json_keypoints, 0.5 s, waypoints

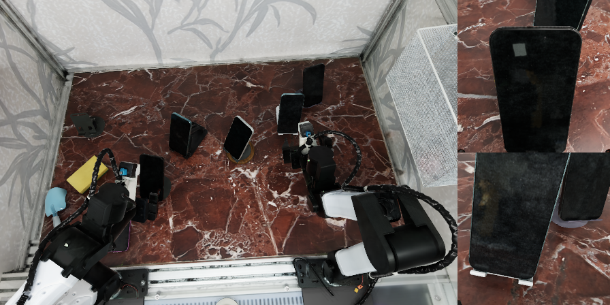R 381 -267 77, 92 -1 -40, 6 -98 18, 91. L 228 202 139, 69 -18 -70, -25 -97 -1, 90. Camera 13 -34 864, 39 0 -92, -5 -100 -2
{"right": {"points": [271.1, -265.4, 125.2, 377.7, -212.5, 67.3, 384.7, -321.8, 87.5]}, "left": {"points": [145.5, 223.3, 223.1, 214.2, 148.8, 138.4, 242.2, 255.6, 139.1]}}

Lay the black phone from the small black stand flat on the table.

{"right": {"points": [271.2, -265.4, 125.3, 377.8, -212.5, 67.5, 384.8, -321.8, 87.7]}, "left": {"points": [195.3, 206.1, 188.4, 266.6, 129.8, 107.3, 294.8, 237.1, 107.0]}}
